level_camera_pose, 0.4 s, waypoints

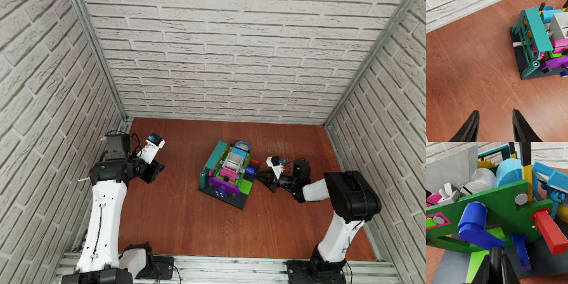R 225 828 461, -90 26 36, 43 27 86, 14. L -173 653 399, 37 73 57, 83 0 -55, 38. Camera 905, 3 79 61, 100 -4 0
R556707365410526536543527586014 L457663350537573557583500445038

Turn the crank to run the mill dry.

R556707365410525537543525587034 L457663350538573557583500445039
